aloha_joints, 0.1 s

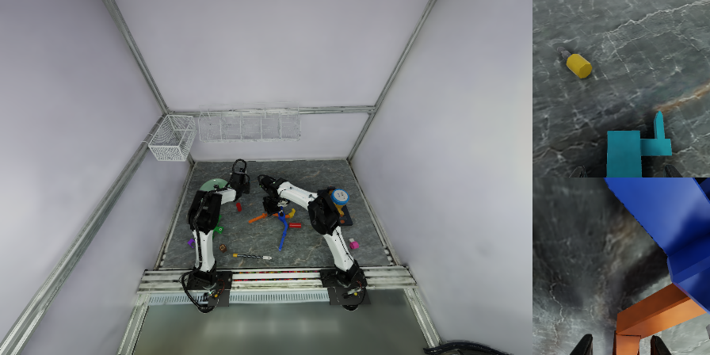R joints 41 131 106 -61 -14 108, 321 32 30, -9 25 -96, -92 -39 -2, 34. L joints -15 120 71 5 -6 -4, 515 178 28, 70 -11 -70, -15 -99 0, 43. Camera -108 38 889, 62 0 -78, -2 -100 -1
[-0.269, 2.089, 1.243, 0.084, -0.101, -0.070, 0.46, 0.713, 2.279, 1.852, -1.058, -0.246, 1.880, 0.37]

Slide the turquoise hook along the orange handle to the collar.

[-0.268, 2.105, 1.245, 0.093, -0.100, -0.068, 0.46, 0.712, 2.278, 1.842, -1.060, -0.251, 1.881, 0.38]
